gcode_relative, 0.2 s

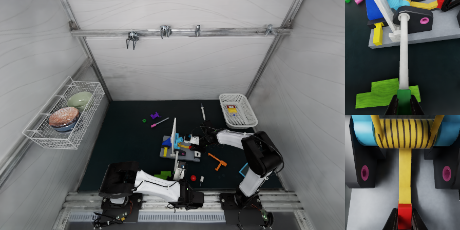R 287 -78 39, 7 59 -81, 99 -13 -1, 15. L 105 32 78, 73 8 -68, -13 -96 -26, 16. Camera -134 37 862, 65 1 -76, 0 -100 -1

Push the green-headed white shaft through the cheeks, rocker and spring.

T1 G91 G1 X1.0 Y1.0 Z0.8 A0.3 B-0.2 C0.1 S0.0
T2 G91 G1 X5.1 Y-0.9 Z0.2 A-0.5 B0.1 C0.0 S0.0
